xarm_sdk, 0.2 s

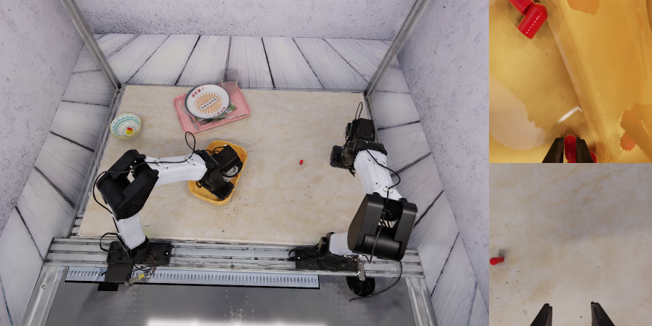R 316 -364 121, 41 -7 -91, -17 -99 0, 29. L 221 46 22, 4 -16 -99, -63 -77 10, 8. Camera -165 -37 951, 48 1 -87, 3 -100 1
right.set_servo_cartesian([315.9, -364.5, 121.3, -179.9, -24.6, -9.7])
right.set_gripper_position(287)
left.set_servo_cartesian([221.4, 45.9, 21.7, 174.3, -7.5, -38.9])
left.set_gripper_position(81)

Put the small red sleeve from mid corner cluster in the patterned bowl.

right.set_servo_cartesian([315.9, -364.5, 121.3, -179.8, -24.6, -9.7])
right.set_gripper_position(298)
left.set_servo_cartesian([219.7, 61.9, 87.2, 174.5, -6.0, -38.9])
left.set_gripper_position(26)
